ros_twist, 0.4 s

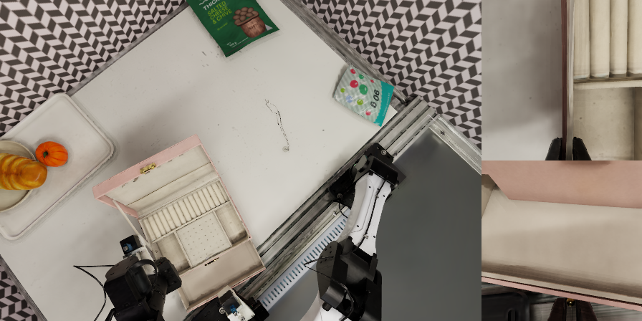R 13 170 24, 71 -1 -71, -10 -99 -9, 7. L 191 242 77, 35 -9 -93, -25 -97 0, 7. Camera 155 17 752, 13 -13 -98, -67 -74 1

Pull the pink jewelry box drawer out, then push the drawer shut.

right_twist: {linear: {x: 0.000, y: 0.001, z: -0.001}, angular: {x: 0.00, y: 0.00, z: 0.00}}
right_gripper: {position: 0.000}
left_twist: {linear: {x: 0.008, y: -0.002, z: 0.006}, angular: {x: 0.00, y: 0.00, z: 0.00}}
left_gripper: {position: 0.000}
